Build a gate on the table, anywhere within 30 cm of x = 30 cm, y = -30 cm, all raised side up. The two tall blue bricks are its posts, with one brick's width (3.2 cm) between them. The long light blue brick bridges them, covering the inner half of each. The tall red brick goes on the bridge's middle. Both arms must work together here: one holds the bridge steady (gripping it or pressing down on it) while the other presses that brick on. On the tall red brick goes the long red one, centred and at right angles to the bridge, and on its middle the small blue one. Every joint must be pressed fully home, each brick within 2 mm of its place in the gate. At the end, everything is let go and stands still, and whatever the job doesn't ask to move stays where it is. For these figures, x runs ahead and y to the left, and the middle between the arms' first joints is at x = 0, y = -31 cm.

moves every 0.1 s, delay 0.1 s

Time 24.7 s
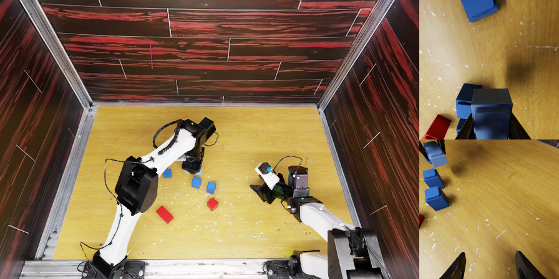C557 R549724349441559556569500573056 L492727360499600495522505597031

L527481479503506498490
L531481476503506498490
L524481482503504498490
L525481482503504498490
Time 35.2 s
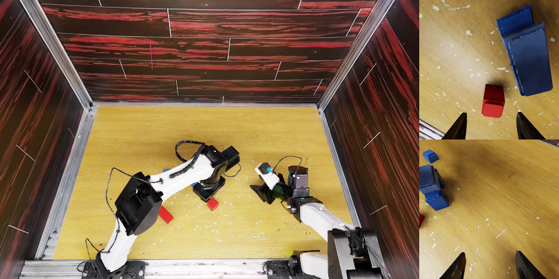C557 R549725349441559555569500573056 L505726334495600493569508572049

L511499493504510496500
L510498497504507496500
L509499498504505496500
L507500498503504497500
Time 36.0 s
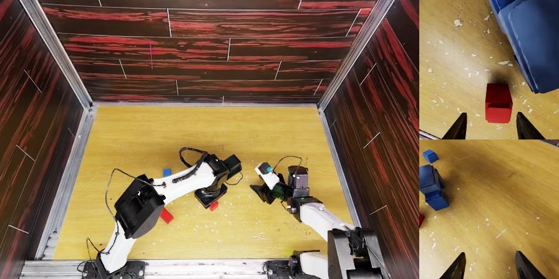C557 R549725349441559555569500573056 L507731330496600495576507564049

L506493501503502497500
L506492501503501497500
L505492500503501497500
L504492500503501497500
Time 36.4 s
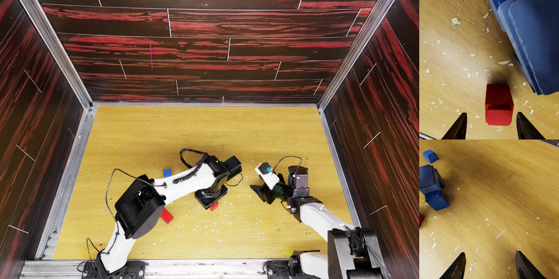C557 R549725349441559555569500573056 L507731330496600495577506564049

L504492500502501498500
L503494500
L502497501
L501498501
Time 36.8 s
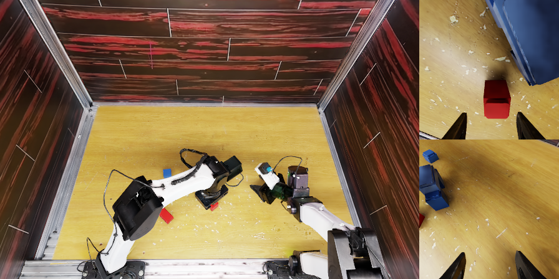C557 R549725349441559555569500573056 L508730330498600497577504563049

L501498501
L501498501
L501498501
L501498501
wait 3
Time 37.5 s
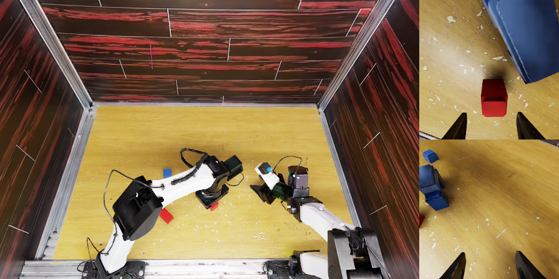C557 R549725349441559555569500573056 L509729330499600497577503563049

hold
L501511500500499500500
L504522500500498499500
L504529500
L502535499
L501529498
L501524498
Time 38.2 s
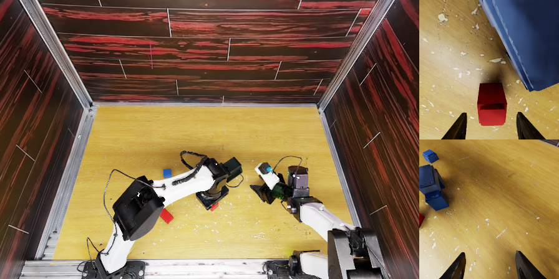C557 R549725349441559555569500573056 L509732330501600499578500563049

L500521498498498502500
L498521497498498503500
L497521496497498504500
L496521496497498504500
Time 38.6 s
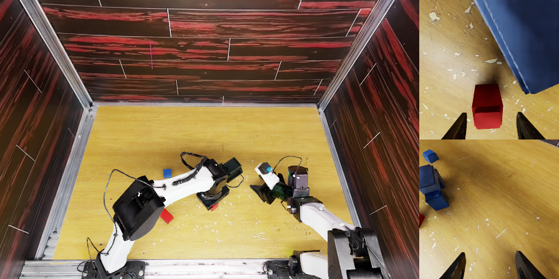C557 R549725349441559555569500573056 L510733331502600500577498563049

L496518496497498503500
L497510497
L500502499500499500460
L501499501500500499460
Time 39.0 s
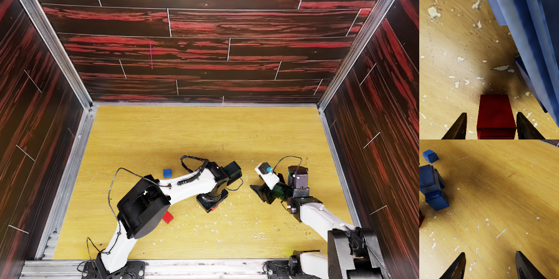C557 R549725349441559555569500573056 L509738330499600497576503564040

L501499500500500500470
L500499499500500500470
L500499499500500500470
L500488500
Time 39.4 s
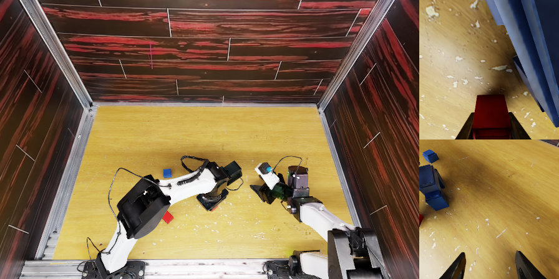C557 R549725349441559555569500573056 L509738330499600498576502565031

L500477500
L499463501
L500451503501498499490
L498449506501492499490
L494449507501487499490
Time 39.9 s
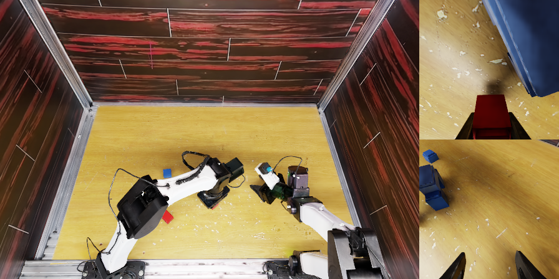C557 R549725349441559555569500573056 L510732331498600497576503565031

R497493500 L489451514501480498490
R494486499 L484454520501476498490
R483484499502497503500 L479462530501473498490
R474484498504495505500 L478471535501472498490
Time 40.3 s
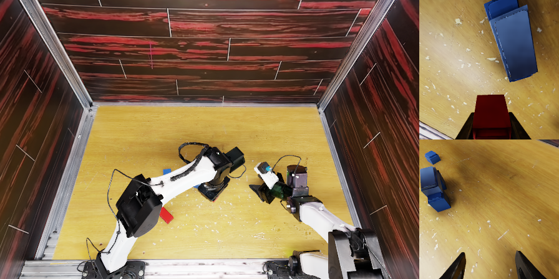C557 R548723349440559555568500574056 L509722336499600498563502577031

R464491497505491509500 L480483531500475499490
R458493499507489511500 L483493526499478499490
R468497499506492510500 L489501516498485500490
R466497496506490512500 L492508511498490501490
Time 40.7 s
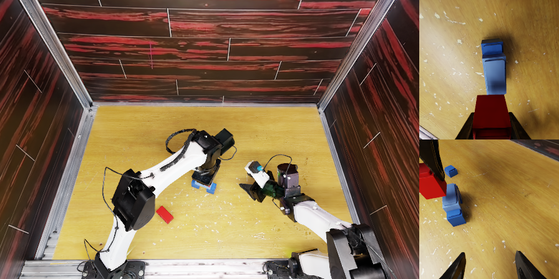C557 R536720348432552551560501580056 L503716346502600500542499591031

R463494497508489513500 L495511509499494500490
R466494497508489512500 L497509508500496499490
R463495495508489513500 L498506507500497499490
R461493495510488514500 L498504505
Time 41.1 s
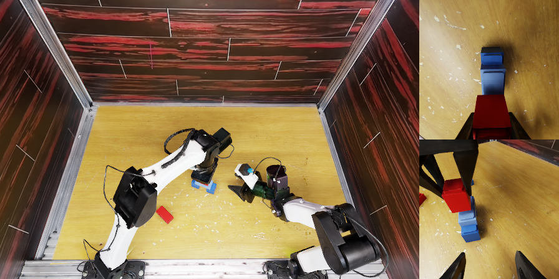C557 R526721348422543545551503586056 L502719348501600500537500593031

R467494495508489512500 L498502504
R470496496509490512500 L498501503
R471494499510490513500 L498501503
R475503499510491512500 L498501503
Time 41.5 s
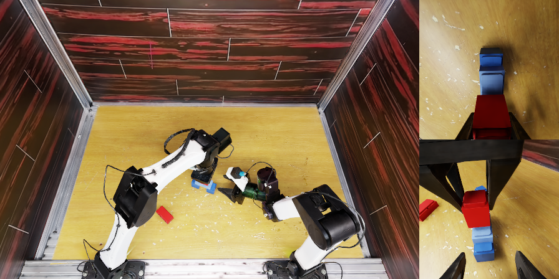C557 R515724346414534538542504591056 L502720349501600500536500593031

R482505499509492511500 L498501503
R490499500509495509500
R490495502508496507500
R490493502507497505500 L502499500
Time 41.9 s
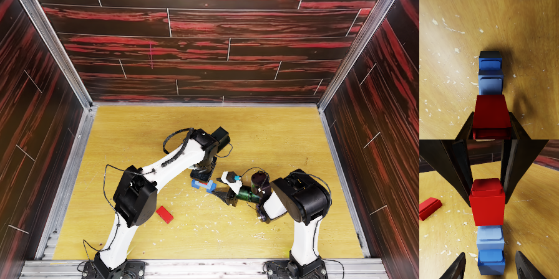C557 R510730346410526534536503593056 L501720349501600499535500594031

R490498501504498504500 L502499499
R493503499502499502500 L502499500
R494506499
R495506501
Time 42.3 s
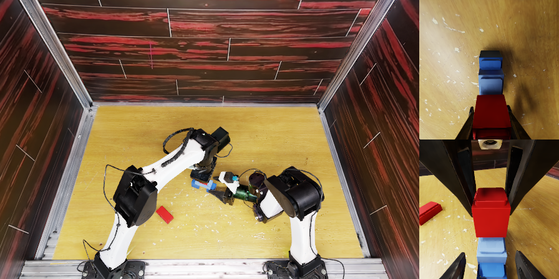C557 R507730347408522533534501594056 L501720349501600499535501594031

R495506503
R496507503
R498504502
R500502501
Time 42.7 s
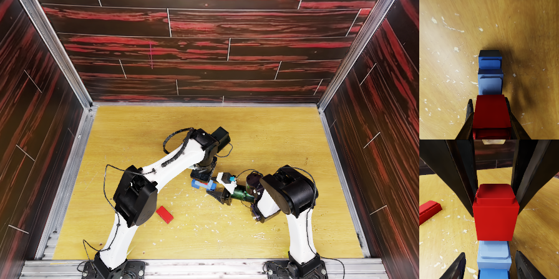C557 R505732347408522532533500595056 L501720349501600499535500594031

hold
hold
hold
R501502500
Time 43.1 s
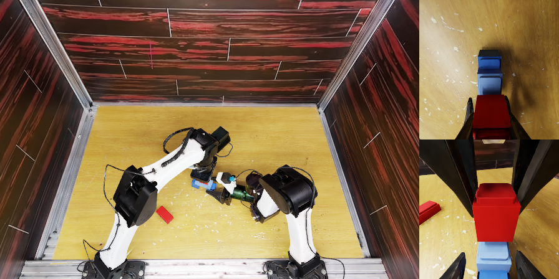C557 R505731347408521532533500594056 L501720350501600499535500594031

R501503499
R501503499
R501502498499500500460
R501501499499500500460
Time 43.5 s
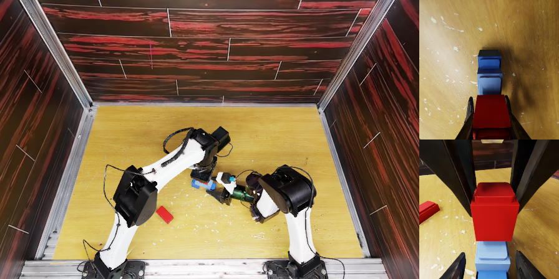C557 R505732347408521533534500594046 L501720350501600499535500594031

R501501498499500500464
R501502498499500500470
R501501499500500500470
R501501499500500500470
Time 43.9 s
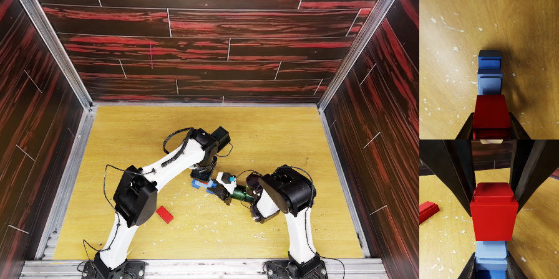C557 R505732347408521533534500594031 L501720350501600499535500594031

hold
hold
hold
hold
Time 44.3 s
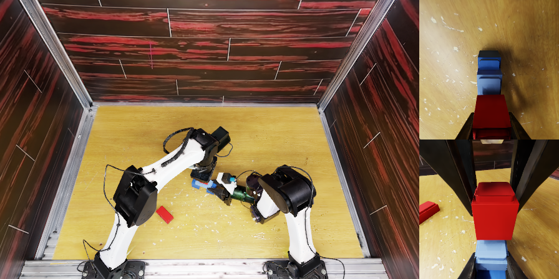C557 R505732347408520533534500594031 L501720350501600499535500594031

L498503500499501501490
L497505500499502501490
L498505500
L498504499
L498503500
L498503500
L498503499
L498503500
L498503499
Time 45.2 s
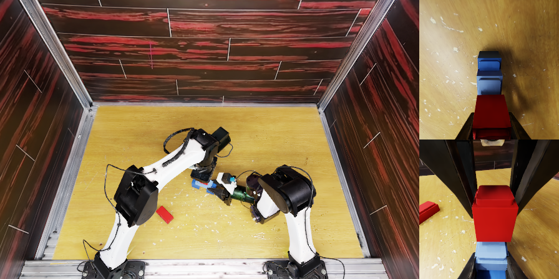C557 R505732347408520533534500594031 L501721350501600499536501593031

L498503499
L498502499
hold
L499502501499500501490
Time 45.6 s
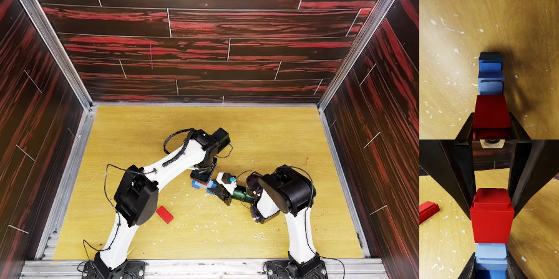C557 R505732347408520533534500594031 L501722349500600498537502593031

L499505500
L499508500498500502490
L499506500
L499504500
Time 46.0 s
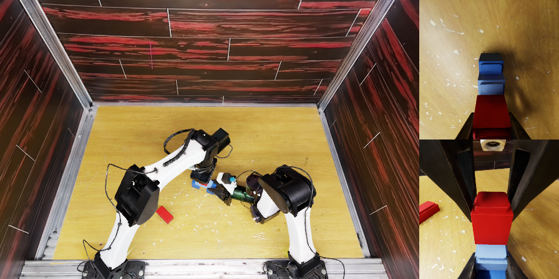C557 R505732347408520534534500594031 L501723349500600498537502593031

L499504500
L499504500
L499504500
L499504500
L499504499
L499504499
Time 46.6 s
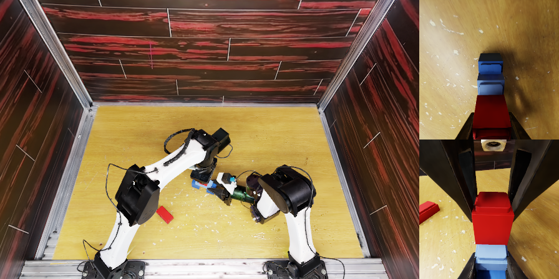C557 R505732347408520534534500594031 L501723349499600497537503593031

L499504499
L496504504501499502490
L493505509502498503490
L492505510503498503490
L490505510503498504490
L490504511504498504490
L489504511504498504490
L489504512504498505490
L489504512505498505490
L489504512505498505490
L489504512505498505490
L489512508502498505490
L490520504499499506490
L489533496495499508490
L488545489491500510490
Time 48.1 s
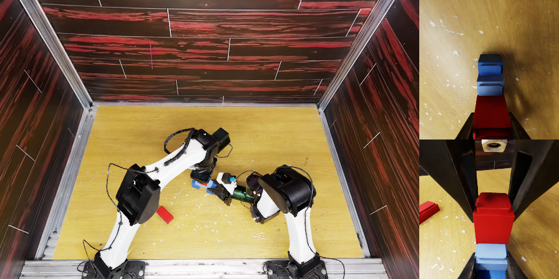C557 R505732347408520534534500594031 L501723350499600497537504593031

L487546487490500510490
L485552485489500511490
L482559483487500513490
L483557484488500513490
L484556484488500512490
L489536490493500508490
L494520495496500504490
L497511498498500502490
L499500499500500500490
hold
L499501499
L499501499
L499501499
L499501499
L499502499
L499501499
L499501499
L499501499500500500520
L499501499500500500520
L499501499500500500518
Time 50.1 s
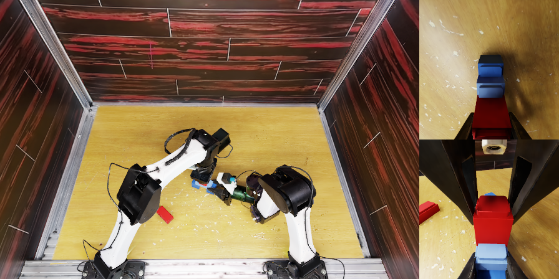C557 R505732347408520534534500594031 L501724350498600496537504593040

L500498500
L501495501
L501494501
L500484501
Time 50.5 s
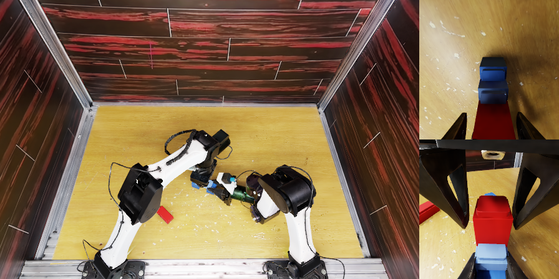C557 R505732347408520534534500594031 L500726349497600495537506593049

L500474501
L499459500
L498447498
L488452489500503500500
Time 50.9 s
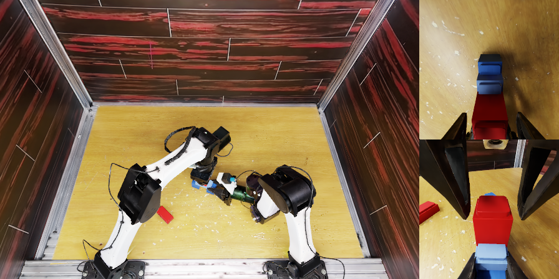C557 R505732347408520534534500594031 L501720350499600496537504593049

L478462480499506501500
L467479472499509501500
L463487469500510500500
L470492476502510498500
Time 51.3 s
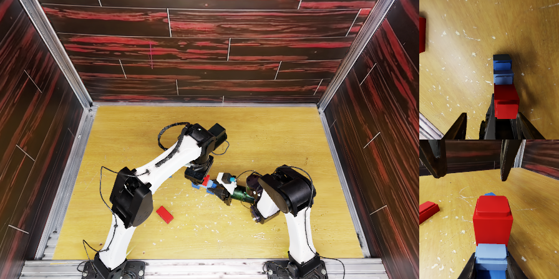C557 R505732347408520534534500594031 L494713344496600493542508591049

L477497483505511496500
L479504485505512495500
L476509483505512496500
L475508484506512495500
